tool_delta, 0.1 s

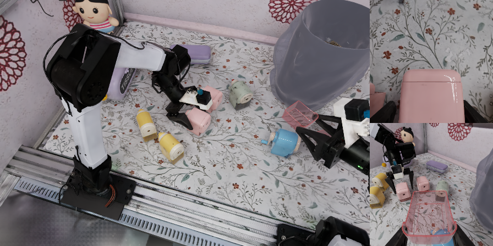R 280 471 282, -56 28 78, 81 0 58, 54. L 22 642 419, 56 75 -36, -55 0 -84, 73. Camera 695, -2 85 53, 100 2 0

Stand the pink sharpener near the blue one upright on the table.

R500498504499500500479 L497504504500500498460
